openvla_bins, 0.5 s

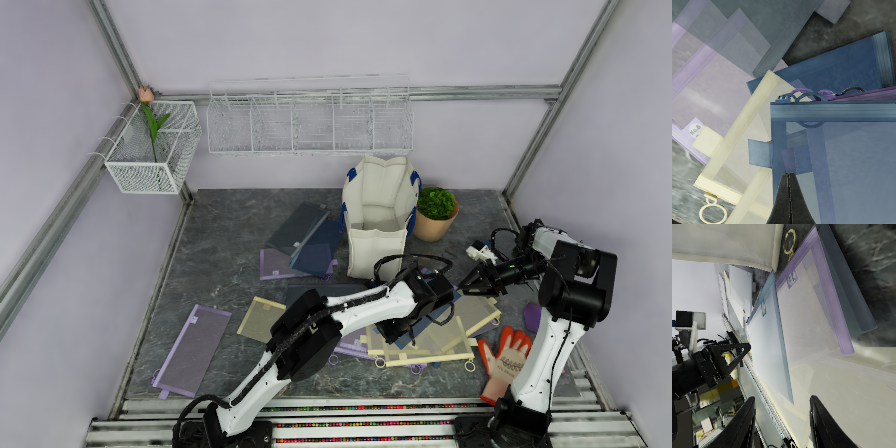R 346 170 909, -84 41 35, 53 50 69, 41. L 137 267 873, -11 51 85, 81 -45 37, 0. Camera 900, 0 -63 -78

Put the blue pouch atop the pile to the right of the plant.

128 128 128 128 128 128 111 129 129 128 128 128 128 0
